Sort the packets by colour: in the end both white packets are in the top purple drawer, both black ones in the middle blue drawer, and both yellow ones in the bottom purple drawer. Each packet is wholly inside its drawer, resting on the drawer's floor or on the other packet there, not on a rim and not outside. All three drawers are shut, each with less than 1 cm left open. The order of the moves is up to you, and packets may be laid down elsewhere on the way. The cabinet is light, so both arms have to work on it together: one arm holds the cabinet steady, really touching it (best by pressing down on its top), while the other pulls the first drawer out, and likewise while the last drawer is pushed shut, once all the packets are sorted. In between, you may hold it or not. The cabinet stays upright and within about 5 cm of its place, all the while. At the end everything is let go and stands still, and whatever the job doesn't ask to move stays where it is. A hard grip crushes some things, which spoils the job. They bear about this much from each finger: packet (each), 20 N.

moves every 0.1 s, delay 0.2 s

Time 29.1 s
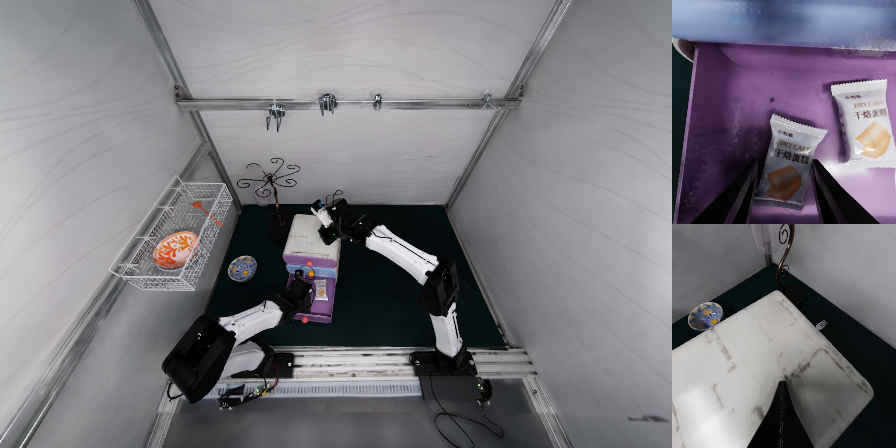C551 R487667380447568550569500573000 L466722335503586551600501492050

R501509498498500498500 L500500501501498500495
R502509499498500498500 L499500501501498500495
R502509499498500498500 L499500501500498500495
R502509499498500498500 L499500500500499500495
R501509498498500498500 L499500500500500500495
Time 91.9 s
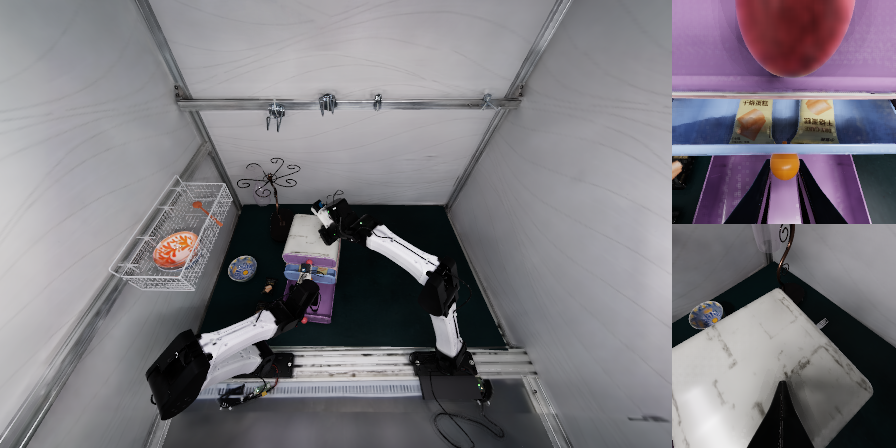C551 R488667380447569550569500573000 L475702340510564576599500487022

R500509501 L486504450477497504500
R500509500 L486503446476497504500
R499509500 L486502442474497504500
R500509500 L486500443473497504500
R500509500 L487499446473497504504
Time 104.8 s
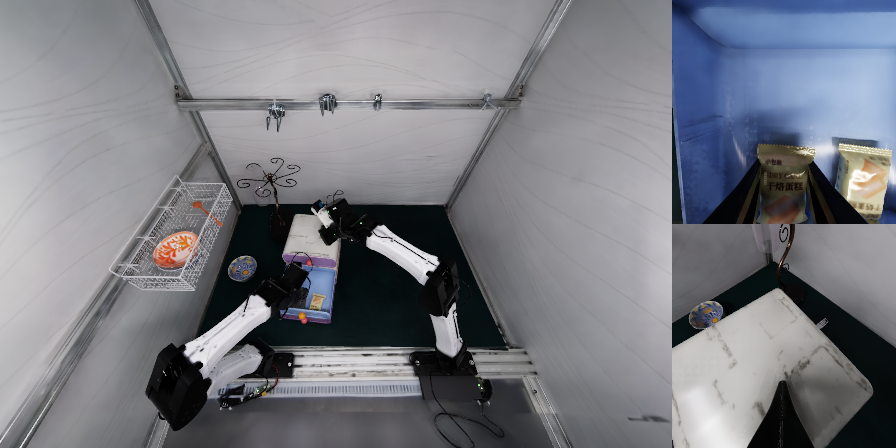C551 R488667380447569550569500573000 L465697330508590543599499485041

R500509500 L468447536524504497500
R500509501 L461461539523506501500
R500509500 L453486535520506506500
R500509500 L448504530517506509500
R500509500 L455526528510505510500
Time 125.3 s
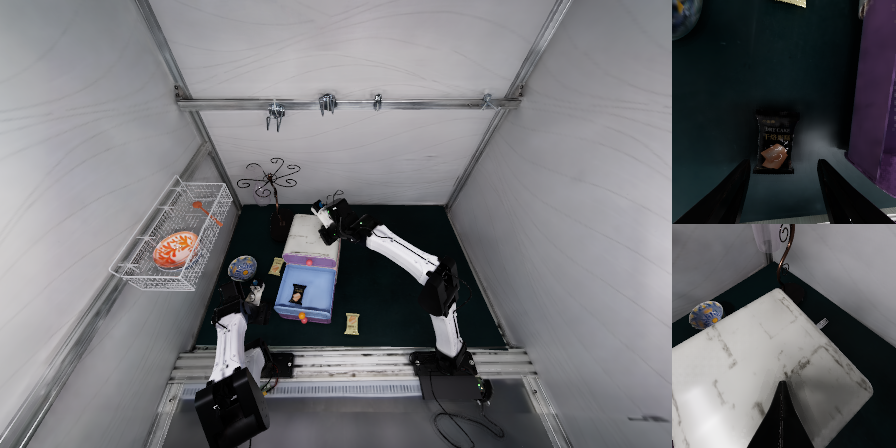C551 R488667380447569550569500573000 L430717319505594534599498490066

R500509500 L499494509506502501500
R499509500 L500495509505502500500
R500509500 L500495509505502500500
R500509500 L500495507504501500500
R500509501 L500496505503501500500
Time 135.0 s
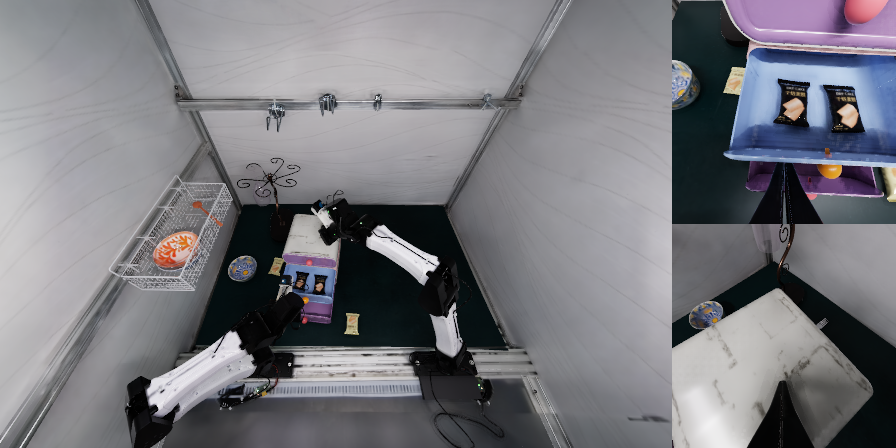C551 R488667380447569550569500573000 L462696327506568573600500491000

R500508500 L516486537519506496500
R500509500 L516485534520506496500
R500509500 L516484533520506496500
R500509501 L515483531519505495500
R500509501 L514481530519505495500
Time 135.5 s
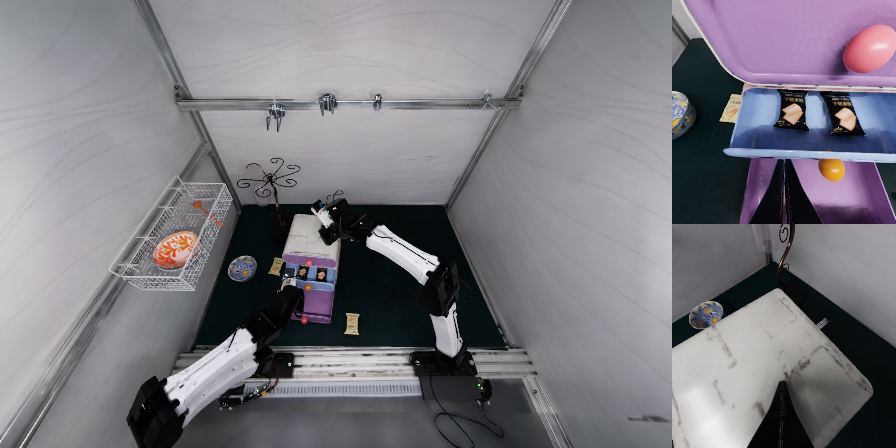C551 R488667380447569550569500573000 L464697339507555583600502490000

R500509500 L513481527519505494500
R500509500 L512481524518505494500
R500509500 L512481522517504495500
R500509500 L512480520517504495500
R500509500 L511479519516504495500
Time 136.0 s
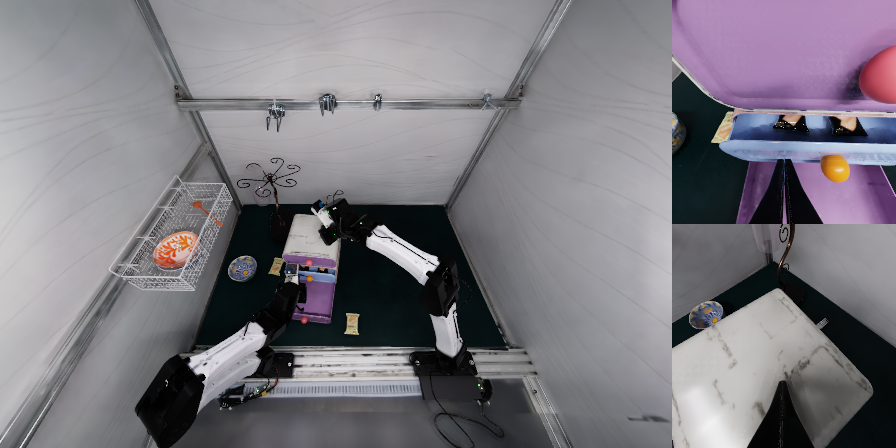C551 R488667380447569550569500573000 L465699347508545589600502490000

R500509500 L509480517516504495500
R500509500 L509480516515504496500
R500509500 L509482515514504496500
R500509500 L507487511511503497500
R500509500 L506491509508503498500
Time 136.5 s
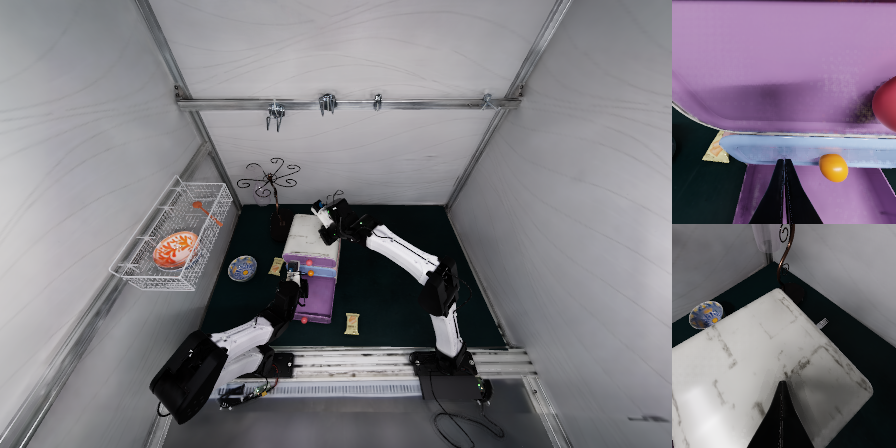C551 R488667380447569550569500573000 L466699353509536593600501490000

R500509501 L506486508508503498500
R499509500 L505482508509503497500
R499509500 L504483506507502498500
R499509500 L503486505506501499500
R500509501 L502487498504501499500
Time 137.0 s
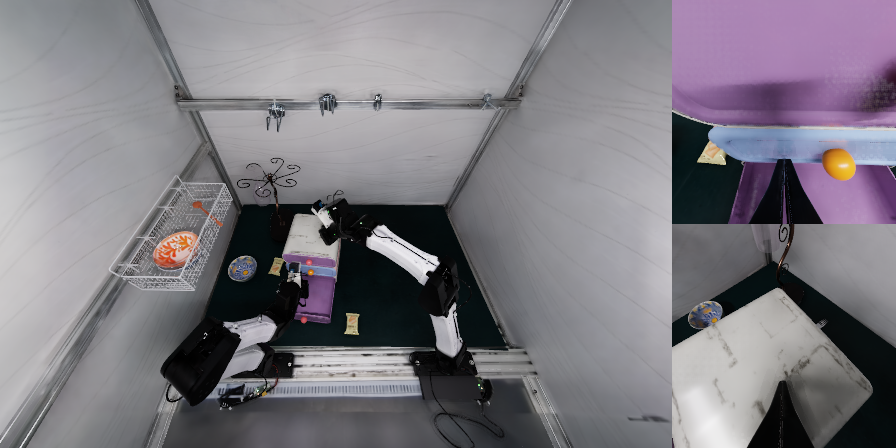C551 R488667380447569550569500573000 L466702353509536593599502489000

R499509501 L500487491503501500500
R499509500 L499488482501504500500
R499509500 L498495475497506501500
R499509501 L492505474491508503500
R500509501 L488512476486510505500
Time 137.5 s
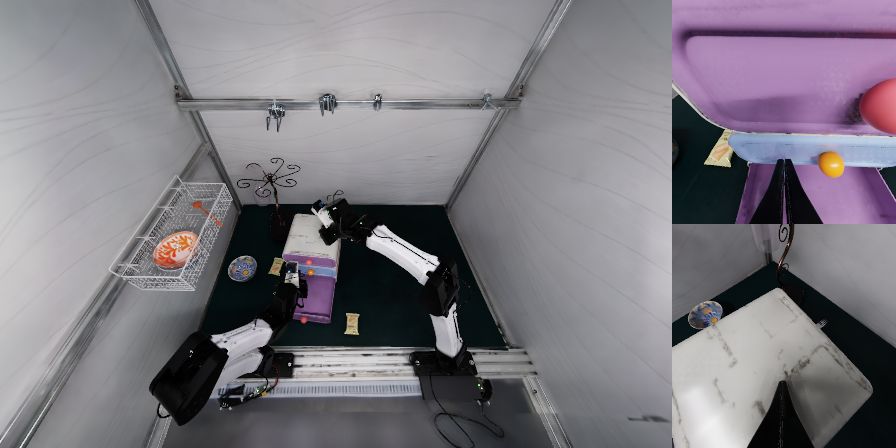C551 R488667380447569550569500573000 L464695350509531595599500490000

R499509500 L478514481480510505500
R499509500 L473511486477511504500
R499509500 L467505496474510502514
R500509501 L466506502471511502510
R500509501 L470512505462510504528
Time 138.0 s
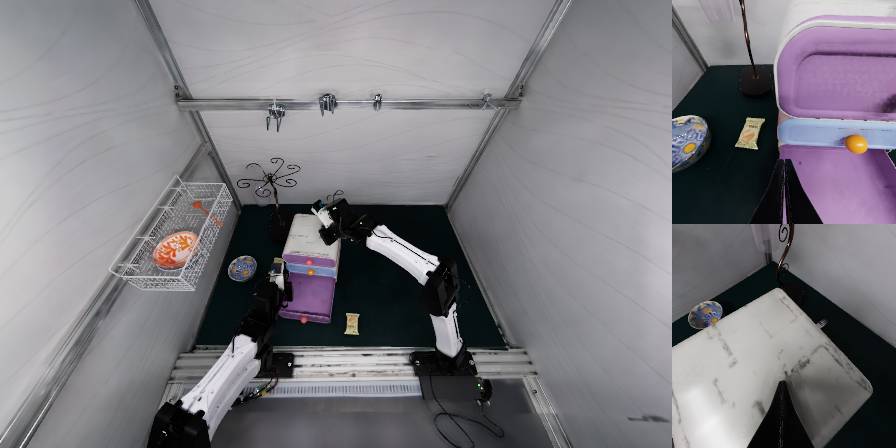C551 R488667380447569550569500573000 L448693347506546588600500493003

R499509501 L476513507455509505519
R499509500 L485510509453509505528
R499509500 L486509508453507505518
R499509500 L488511520462505504526
R499509500 L490513534469504503517
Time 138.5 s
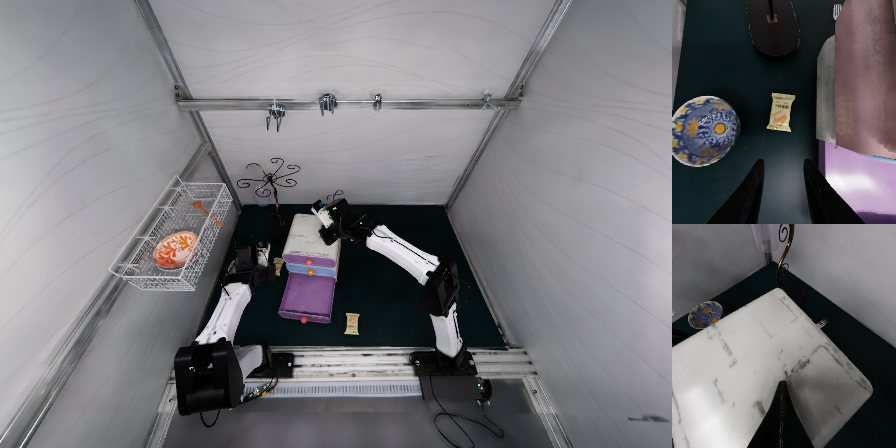C551 R488667380447569550569500573000 L434697356503587550600502492047

R499509500 L500523540489503500510
R500509501 L508528542507503497500
R500509501 L514533526513503497500
R500509501 L516535523515503497500
R499509500 L516530515509503497500
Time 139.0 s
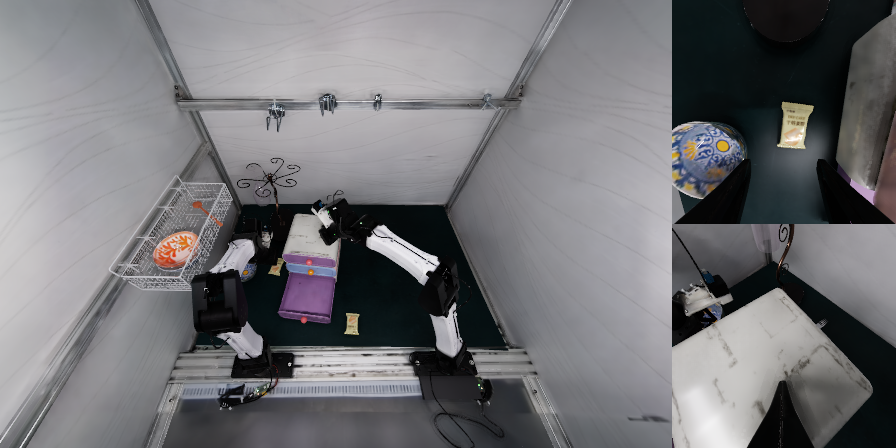C551 R488667380447569550569500573000 L431707370501594533600503491065

R499509500 L513524507504503497500
R499509500 L510510507504503497500
R499509500 L509503506503502497500
R499509500 L509501504502502497500
R500509501 L509501503502502497500
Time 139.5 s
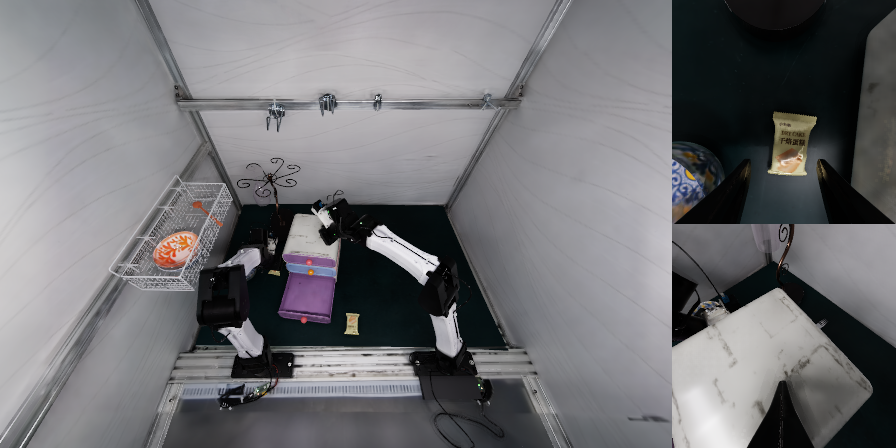C551 R488667380447569550569500573000 L433716371501593537600503490065

R500509501 L509501503502503497500
R499509500 L509502503501503497500
R499509500 L508502501501502497500
R499509500 L505502500
R500509501 L503501499
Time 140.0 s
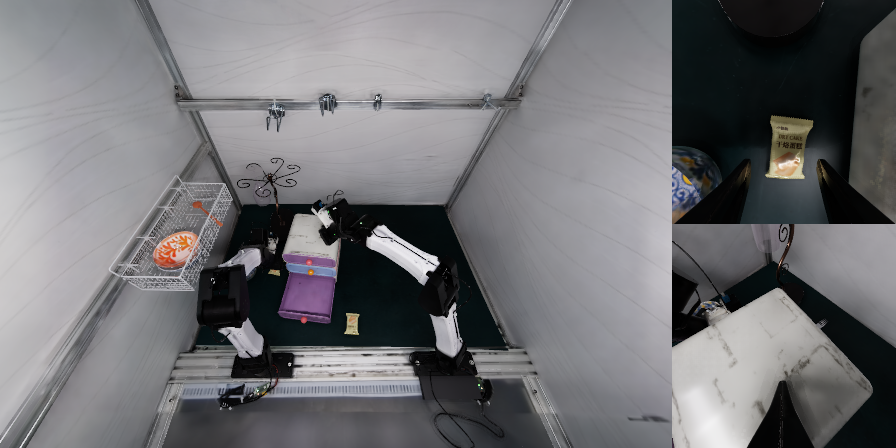C551 R488667380447569550569500573000 L434716372503592539599501489065

R499509501 L501500500
R499509501
R499509500
R499509500
R499509500 L499503505501505501500
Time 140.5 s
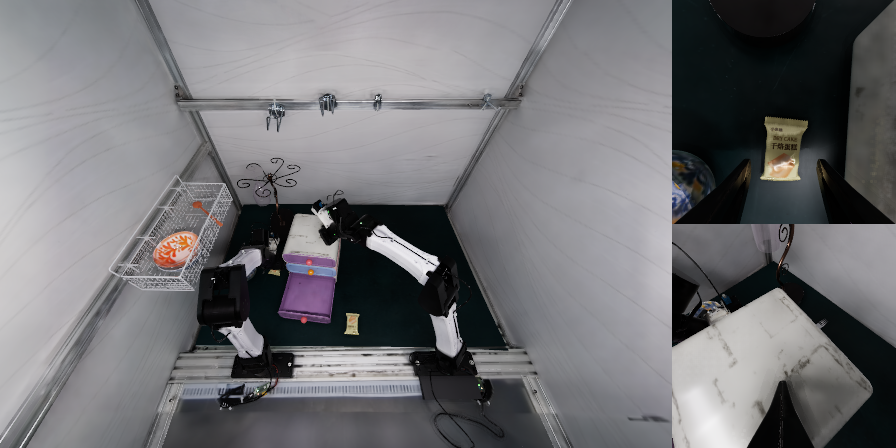C551 R488667380447569550569500573000 L435716372505592539599500488065

R499509501 L499505510503509501500
R500509501 L499514510503508501500
R500509501 L498518508503505501500
R499509500 L497518502501502501495
R499509500 L497516497499501501495
R499509500 L496508498499501501495
R499509501 L496502500500501501495
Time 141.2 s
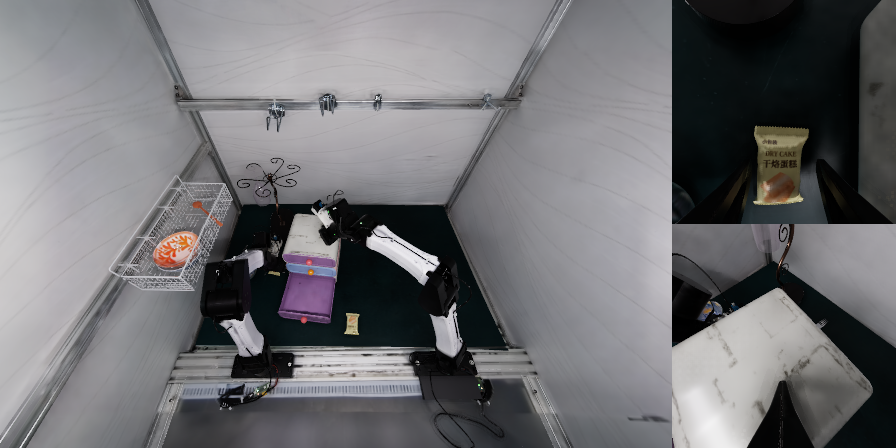C551 R488667380447569550569500573000 L436723373507592538599499483061

R499509500 L496501501500501501495
R499509501 L496501500500501501495
R499509500 L496501500500501501495
R500509501 L496501500500501501495
R499509500 L497501500500501501495
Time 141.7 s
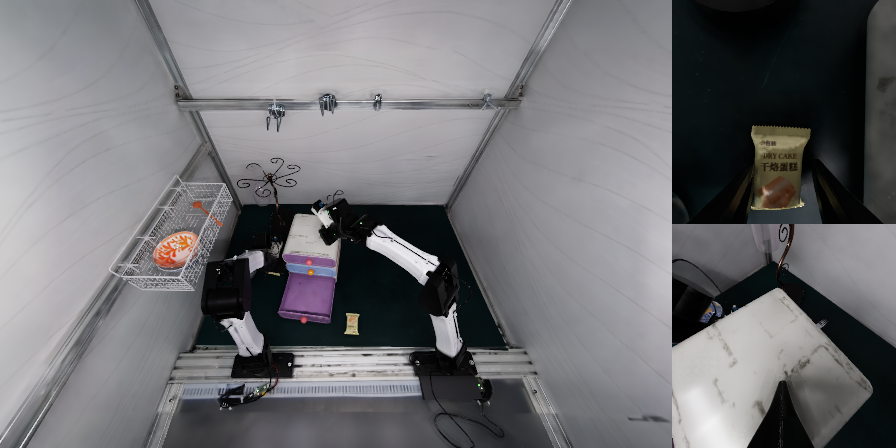C551 R488667380447569550569500573000 L436724373507592538599499483053

R499509500 L498500500500501500495
R499509500 L499500500500500500495
R500509501 L500500500500500500495
R500509501 L501500500500500500495
R499509500 L501500499500500500495
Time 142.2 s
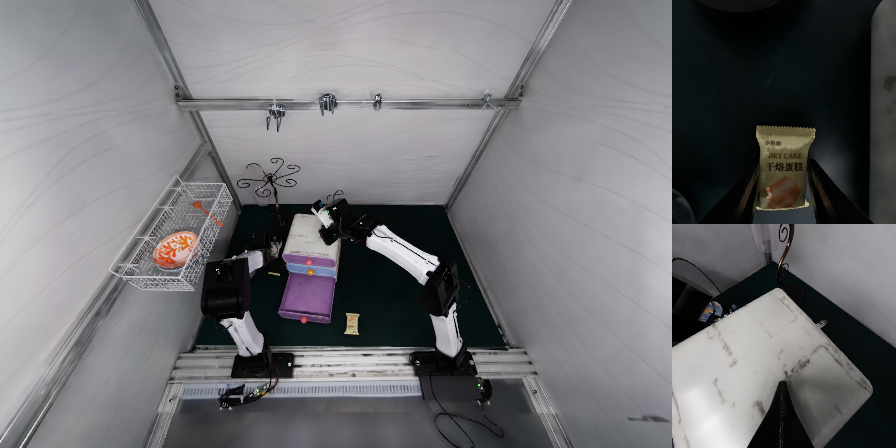C551 R488667380447569550569500573000 L435724373507592538598500482044

R499509500 L501500499500500500495
R499509500 L501500499500500500495
R500509501 L501500499500500500495
R499509500 L501500499500500500495
R499509500 L500500499500500500495
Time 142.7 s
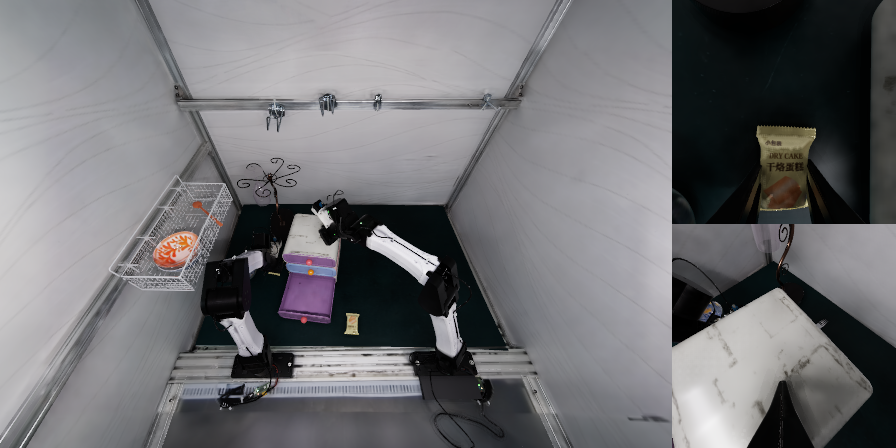C551 R488667380447569550569500573000 L435724373507592539598500482038

R499509500 L501500499500500500495
R500509501 L500491503505501500507
R500509501 L500482507511501500500
R499509500 L499468498523502500500
R499509500 L497453490533502501500
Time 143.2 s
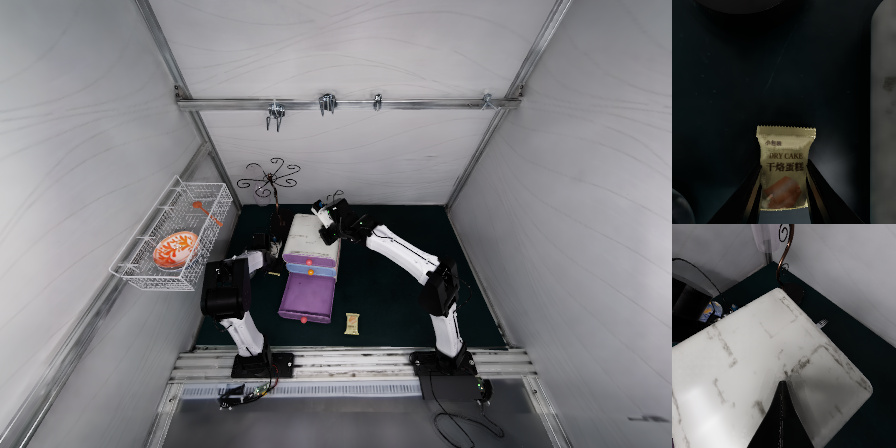C551 R488667380447569550569500573000 L435724373507591541598501482037

R499509500 L495445479542501502500
R500509501 L494440480547500502500
R499509500 L498449473543499501500
R499509500 L501456468537498500500
R499509500 L505463470527496499500
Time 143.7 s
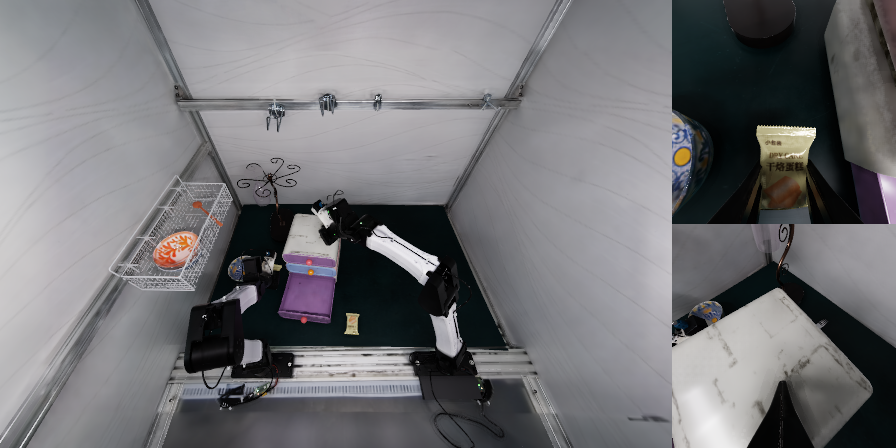C551 R488667380447569550569500573000 L435714355506570571599507485037

R500509501 L507469472519495498500
R500509501 L512475475509494495500
R499509500 L516487472500493493500
R499509500 L524496471490493490500
R499509500 L528501470482493489500
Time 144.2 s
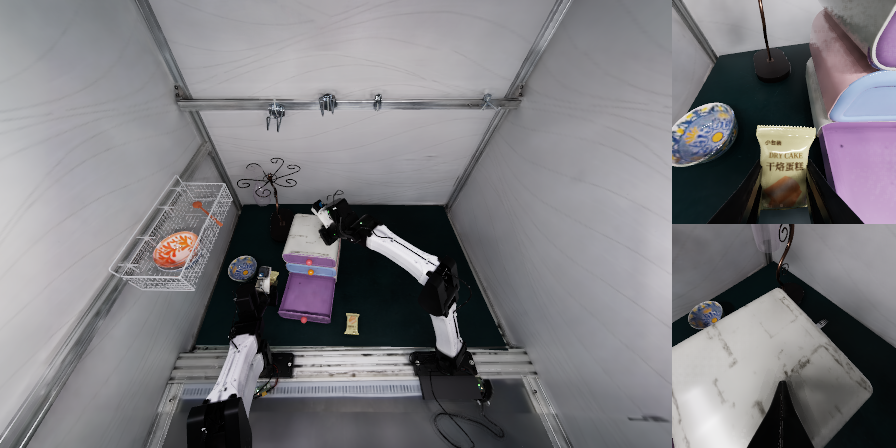C551 R488667380447569550569500573000 L440700344506545589599510489037

R500509501 L534503474473493491500
R500509501 L537501479469492494500
R499509500 L533515485465491499500
R499509500 L526527489465491503500
R499509500 L514529498473491505500
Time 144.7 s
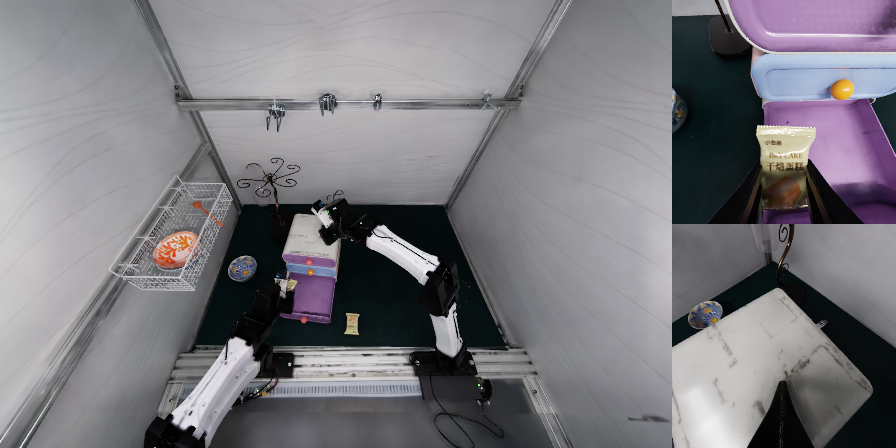C551 R488667380447569550569500573000 L461704334517573566598496479037

R500509501 L510524506481494505500
R499509500 L506517511492495503500
R499509500 L506514514498496500500
R499509500 L503510510501497499500
R500509501 L500510506501497500500
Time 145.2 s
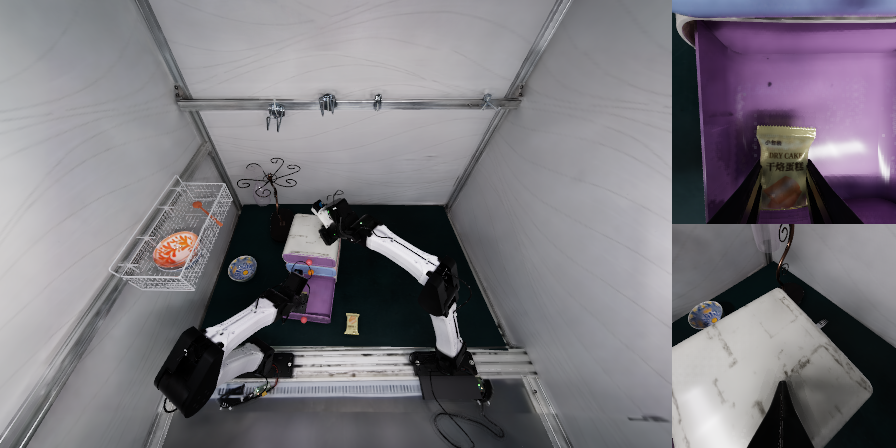C551 R488667380447569550569500573000 L464719331505592538599501485037

R500509501 L499505503
R499509500 L499501504
R499509500 L500498504502498499517
R499509500 L500498504502498499517
R499509501 L499498502501498500510
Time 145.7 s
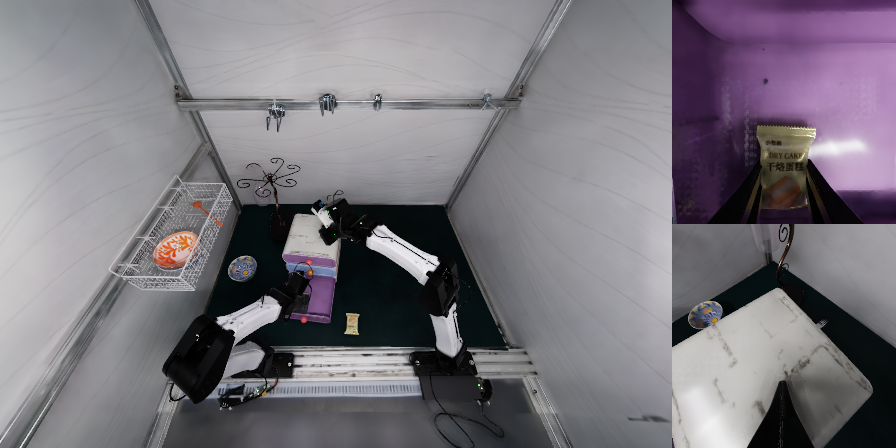C551 R488667380447569550569500573000 L464722331505593537599501485043

R499509500 L497499500
R499509500 L494493498501497501500
R499509501 L492488495502496501500
R500509501 L489471492509495499500
R500509501 L487456489515493497500
R499509500 L501446490522493492500
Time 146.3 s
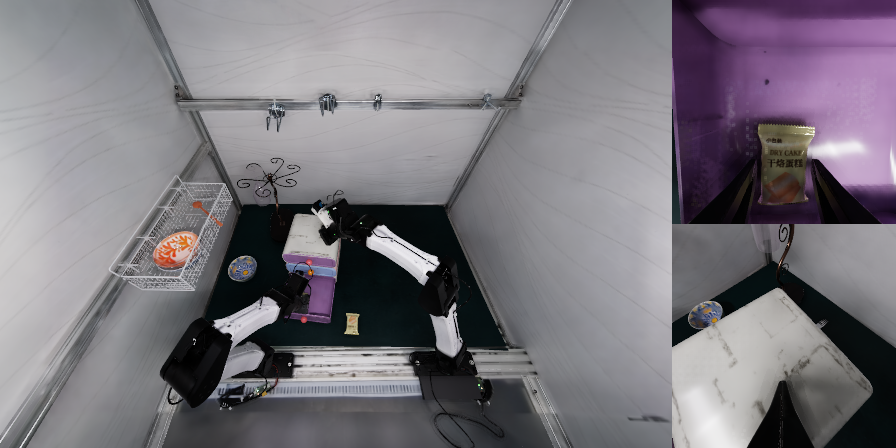C551 R488667380447569550569500573000 L464719331506591541599499487053

R499509500 L514444491524493488500
R499509500 L539457490518494484500
R499509501 L555465493514492479500
R499509500 L566481491503493484509
R499509500 L572486492496492486509
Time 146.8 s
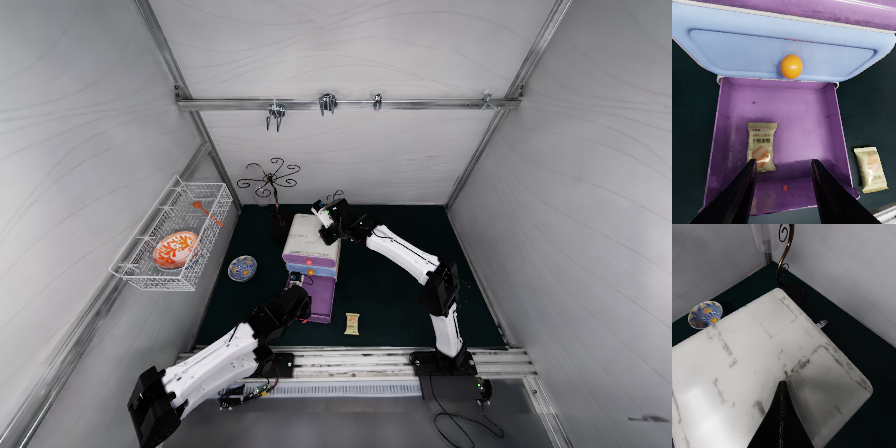C551 R488667380447569550569500573000 L476701325523575562597486481053

R499509500 L572492489490491495508
R500509501 L571499484485491502500
R500509501 L560510478485492509500
R499509501 L547520474485492515500
R499509500 L528529478488494516500
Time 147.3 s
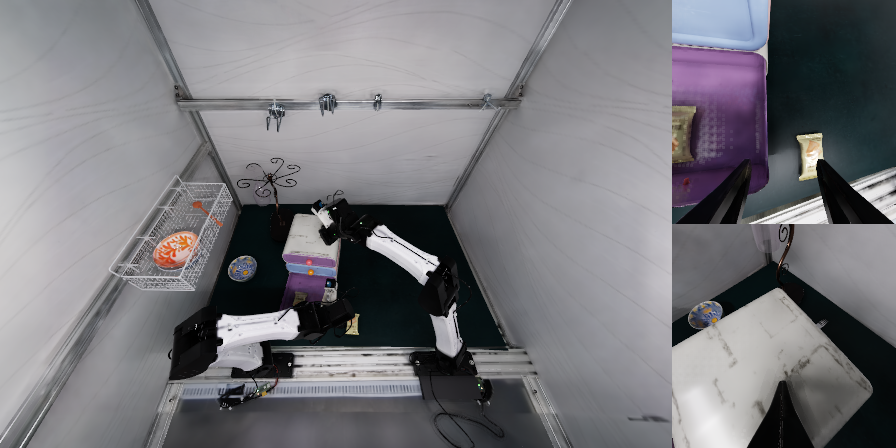C551 R488667380447569550569500573000 L507704317522584549597484484064

R499509500 L516530484492496515500
R499509500 L503521493496497511500
R499509500 L500512499499498507500
R500509501 L499503501500498503500
R500509501 L500498502
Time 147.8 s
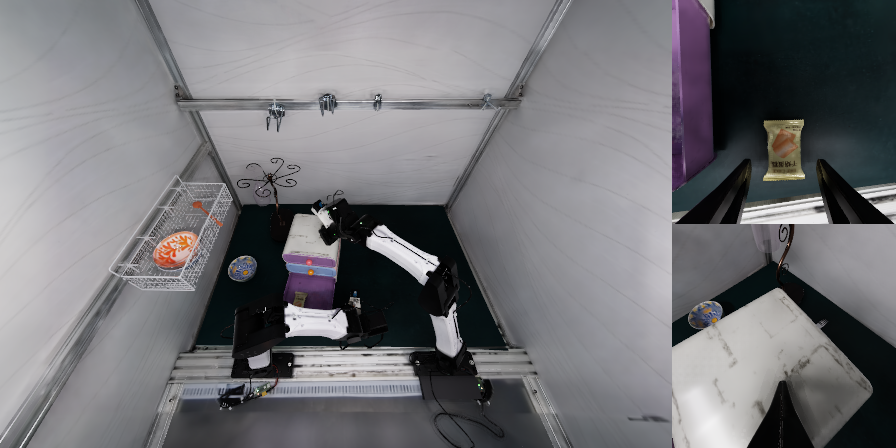C551 R488667380447569550569500573000 L516716310505592539599500487064

R499509500 L500496502
R499509500 L500496502
R499509500 L501496502
R500509501 L501496502
R499509501 L500496502
R499509500 L498498501
R499509500 L497499501
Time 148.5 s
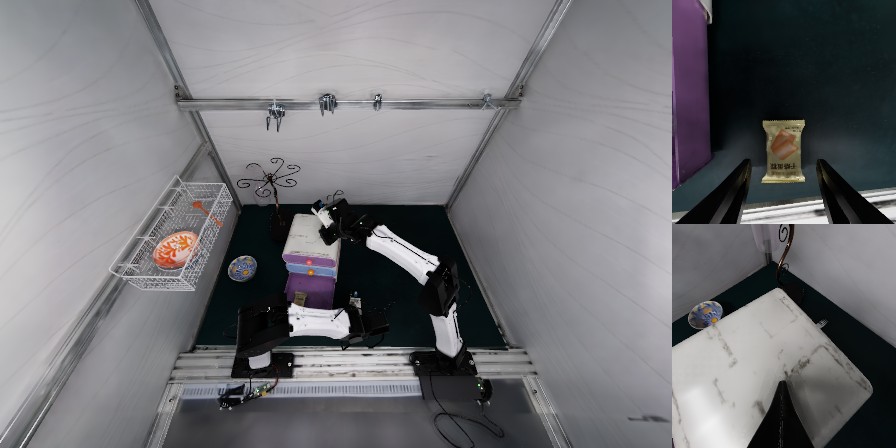C551 R488667380447569550569500573000 L517716311506592539599499488064

R499509501 L497500501
R500509501
R499509500
R499509500
R499509500
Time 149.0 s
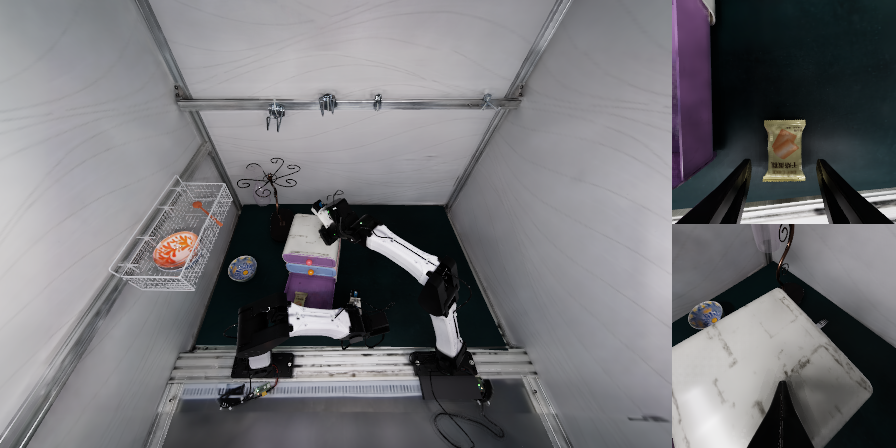C551 R488667380447569550569500573000 L516716311504592539599501488064

R500509501
R500509501
R499509500
R499509500 L505507501501499498500
R499509500 L509515502501498496500
R500509501 L505522501500497499495
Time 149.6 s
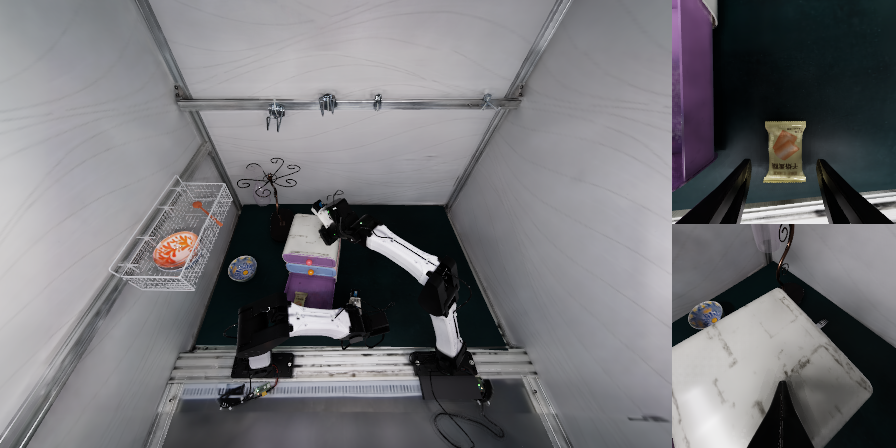C551 R488667380447569550569500573000 L516716311504592540599501489064

R499509500 L498526499499498501495
R499509500 L495520498499498501495
R499509500 L495512498500499501495
R500509501 L499505499500499499495
R500509501 L499503499500500499495
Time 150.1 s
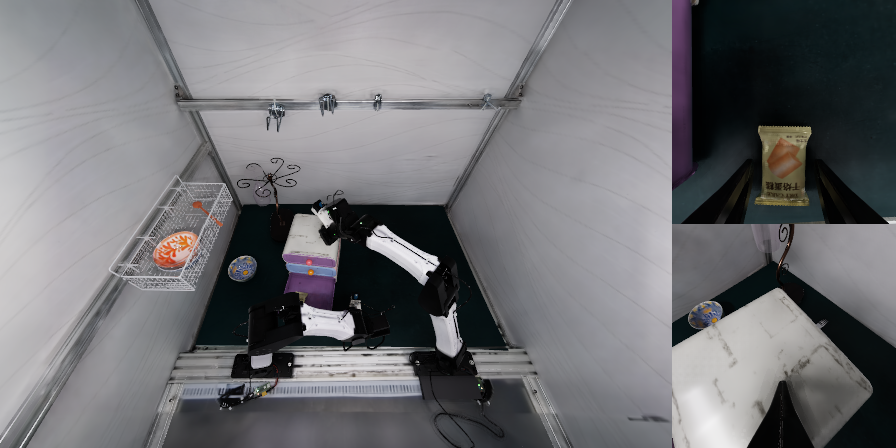C551 R488667380447569550569500573000 L517723311501592540600502491057

R499509500 L498503499500500500495
R499509500 L498504499500500500495
R499509500 L497503499500500500495
R499509501 L498503499500500500495
R499509500 L499501499500500500495
